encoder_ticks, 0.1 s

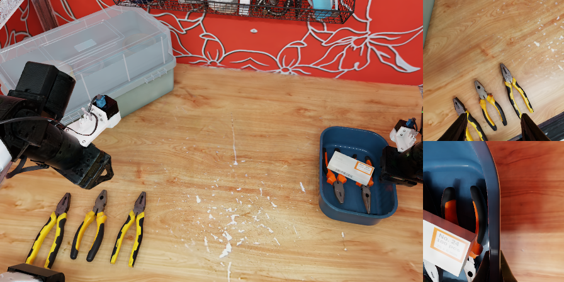R joints -12 109 71 -41 -10 -6, 379 -355 41, 22 13 -97, -7 -99 -15, 4. L joints -5 61 59 -64 9 20, 230 257 186, 36 -18 -92, -46 -89 -1, 61. Camera -109 1 724, 62 7 -78, 13 -99 1
1917,3285,2854,1580,1929,1978,4,1986,2745,2714,1315,2147,2281,61

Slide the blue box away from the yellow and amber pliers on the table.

1916,3281,2841,1612,1915,1992,0,1986,2745,2714,1315,2147,2281,61
